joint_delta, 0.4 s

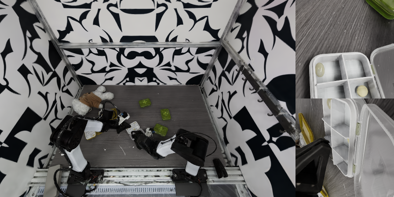R joints 62 100 31 35 16 105, 233 34 51, 62 58 -53, -43 -31 -85, 52. L joints -16 105 41 14 47 27, 313 78 32, 17 -82 -54, -91 -35 24, 3. Camera -117 -53 893, 62 -1 -78, -1 -100 0

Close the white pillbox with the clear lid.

R474457574379468481501 L492518494469456489501
